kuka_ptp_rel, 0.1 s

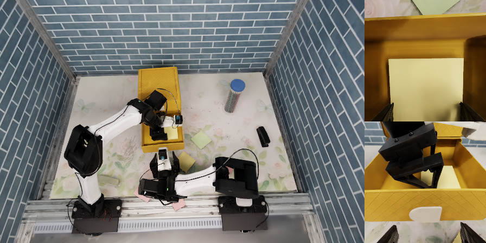R joints 84 103 52 -12 70 60, 191 19 118, 95 6 -31, 7 -100 1, 69. L joints -37 110 86 -50 13 49, 315 21 106, 7 -34 -94, -100 -5 -6, 74. Camera -144 -44 986, 50 -2 -87, -3 -100 0

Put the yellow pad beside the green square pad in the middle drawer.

R: GRIP(69.6)
L: GRIP(38.6)
